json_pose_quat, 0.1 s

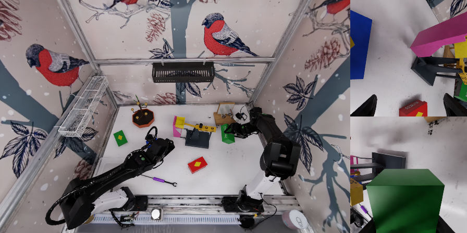R 367 -287 137, 24 55 -80, 0 -82 -57, 60. L 262 102 159, 69 -29 -66, 34 -68 65, 85. Camera -121 34 899, 64 2 -77, 1 -100 -2
{"right": {"position": [0.367, -0.287, 0.137], "rotation": [0.297, -0.947, 0.036, -0.116], "gripper": 0.060}, "left": {"position": [0.262, 0.102, 0.159], "rotation": [0.274, 0.863, 0.293, 0.307], "gripper": 0.085}}

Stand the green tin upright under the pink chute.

{"right": {"position": [0.344, -0.255, 0.207], "rotation": [0.441, -0.878, 0.090, -0.160], "gripper": 0.050}, "left": {"position": [0.251, 0.067, 0.179], "rotation": [0.407, 0.795, 0.334, 0.300]}}
